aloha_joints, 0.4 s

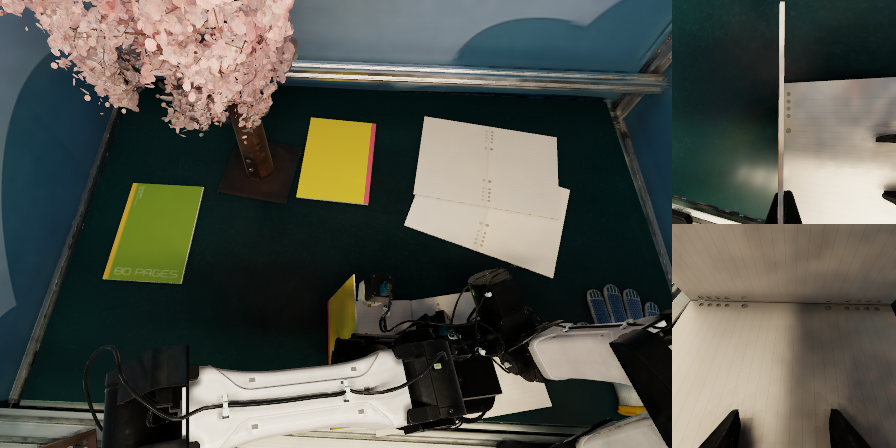R joints 28 97 20 21 -58 -50, 159 -56 19, -14 89 -43, 99 14 -2, 56. L joints -77 107 87 -82 -30 -82, 145 31 130, 47 28 -84, 8 -96 -28, 2. Camera 5 54 781, 46 2 -89, 5 -100 1
[-1.352, 1.866, 1.520, -1.431, -0.522, -1.433, 0.02, 0.483, 1.692, 0.351, 0.362, -1.020, -0.874, 0.60]

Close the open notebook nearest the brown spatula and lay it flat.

[-1.350, 1.868, 1.518, -1.429, -0.516, -1.439, 0.00, 0.454, 1.614, 0.363, 0.240, -1.030, -0.918, 0.60]
